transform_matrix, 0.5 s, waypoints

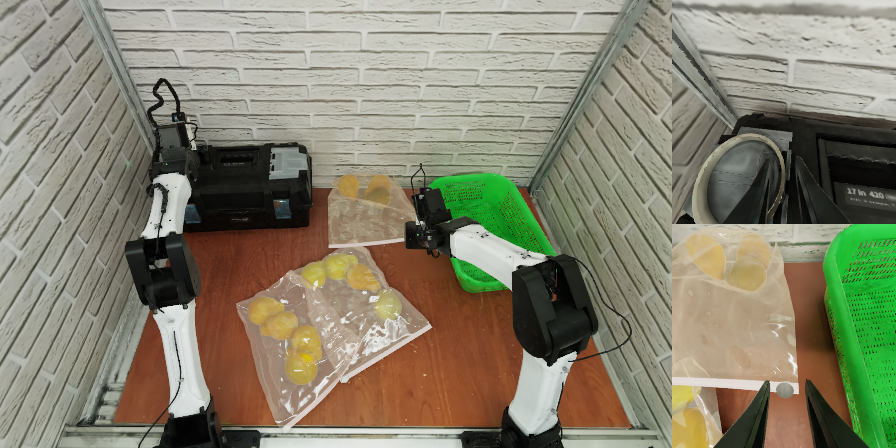R 477 -163 103, 61 1 -79, 2 -100 0, 36. L 666 439 211, 84 18 -50, 21 -98 0, 25. Camera -126 51 887, 63 0 -77, 1 -100 0
right matrix: 0.789 0.018 0.615 0.477 0.014 -1.000 0.012 -0.163 0.615 -0.001 -0.789 0.103; gripper: 0.036
left matrix: 0.493 0.208 0.845 0.666 0.104 -0.978 0.180 0.439 0.864 -0.001 -0.504 0.211; gripper: 0.025

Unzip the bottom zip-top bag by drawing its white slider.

right matrix: 0.804 0.018 0.595 0.461 0.021 -1.000 0.002 -0.167 0.595 0.011 -0.804 0.122
left matrix: 0.438 0.208 0.874 0.666 0.094 -0.978 0.186 0.439 0.894 0.000 -0.448 0.241; gripper: 0.026
